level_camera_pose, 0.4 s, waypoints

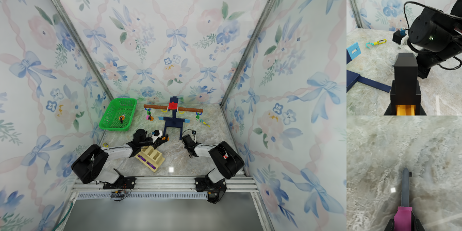R 151 883 417, 14 77 63, 97 0 -23, 19. L -56 734 372, 95 21 24, 25 1 -97, 21. Camera 898, 0 78 63, 100 0 0
R538721354514577563597500477019 L486683343595521524525501403021

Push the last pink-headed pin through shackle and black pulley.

R538712354510577563596508474007 L486683343595521524525501403011
